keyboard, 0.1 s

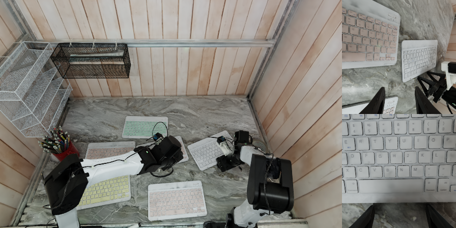R 265 894 421, -13 95 28, 91 0 41, 71. L 28 794 406, 44 75 49, 73 -61 29, 43. Camera 908, 0 78 63, 100 0 0

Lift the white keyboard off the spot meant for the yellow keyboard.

R> d5 r1 s3 q1 x1 L> x1
